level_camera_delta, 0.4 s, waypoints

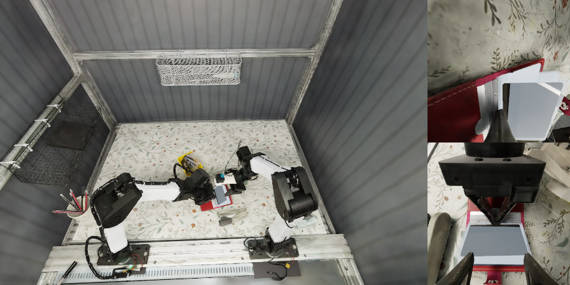R 45 825 385, -62 77 -15, -26 -2 97, 54. L -11 871 365, 58 80 16, 77 -60 22, 0. Camera 886, -1 78 63, 100 1 0

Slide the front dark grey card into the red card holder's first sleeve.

R497507492495498505501 L500500500
